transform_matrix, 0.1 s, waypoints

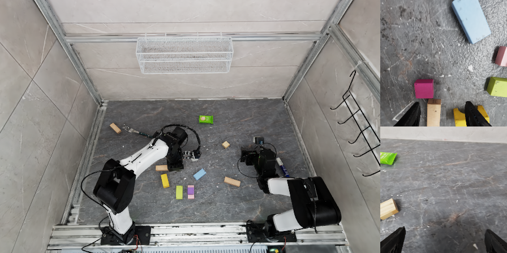R 371 -279 63, 89 3 -46, 5 -100 2, 93. L 288 90 72, 2 -15 -99, -99 -12 0, 49. Camera -86 39 964, 55 -1 -83, -2 -100 0
right matrix: 0.455 0.045 0.890 0.371 0.038 -0.999 0.031 -0.279 0.890 0.020 -0.456 0.063; gripper: 0.093
left matrix: 0.114 -0.993 0.020 0.288 -0.982 -0.115 -0.152 0.090 0.153 -0.002 -0.988 0.072; gripper: 0.049

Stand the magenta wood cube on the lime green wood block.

right matrix: 0.454 0.045 0.890 0.371 0.038 -0.999 0.031 -0.279 0.890 0.020 -0.455 0.064
left matrix: 0.090 -0.996 0.009 0.319 -0.984 -0.090 -0.155 0.101 0.155 0.005 -0.988 0.043; gripper: 0.050
